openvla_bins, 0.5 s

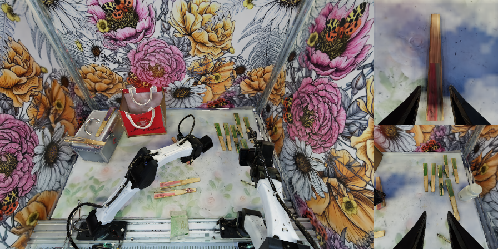R 277 128 815, 0 -19 98, 100 -1 0, 39. L -9 171 975, -24 24 94, 86 -40 32, 53. Camera 878, 0 -65 -76

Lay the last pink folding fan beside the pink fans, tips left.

128 128 128 128 128 128 107 128 128 128 129 127 127 95
